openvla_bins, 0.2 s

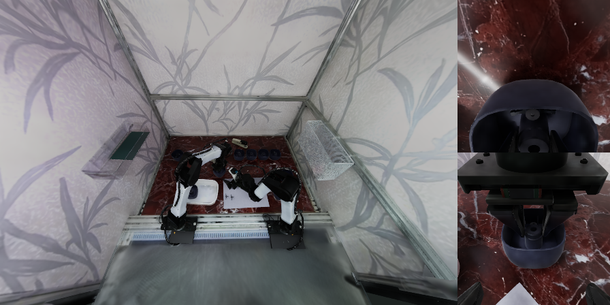R 1 167 899, -71 -30 63, 67 -57 48, 86. L -69 127 947, -8 59 81, 68 -56 47, 29. Camera 867, 2 -63 -78

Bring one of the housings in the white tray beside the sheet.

128 128 128 128 128 128 255 128 128 127 128 128 128 102
